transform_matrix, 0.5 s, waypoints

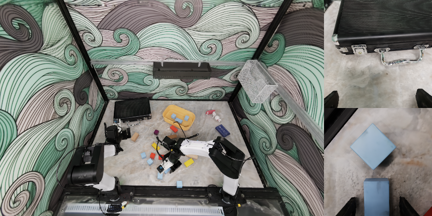R 141 12 17, -26 30 -92, 75 66 0, 52. L 377 335 78, 85 4 -53, 8 -100 5, 93. Camera -116 45 886, 66 1 -76, 2 -100 0
right matrix: -0.604 0.752 -0.265 0.141 0.690 0.660 0.298 0.012 0.399 -0.003 -0.917 0.017; gripper: 0.052
left matrix: 0.529 0.078 0.845 0.377 0.086 -0.996 0.039 0.335 0.845 0.052 -0.533 0.078; gripper: 0.093

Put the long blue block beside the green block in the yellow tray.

right matrix: -0.603 0.752 -0.267 0.141 0.691 0.659 0.296 0.011 0.398 -0.006 -0.917 0.043; gripper: 0.000
left matrix: 0.528 0.078 0.846 0.377 0.086 -0.996 0.039 0.335 0.845 0.052 -0.532 0.078
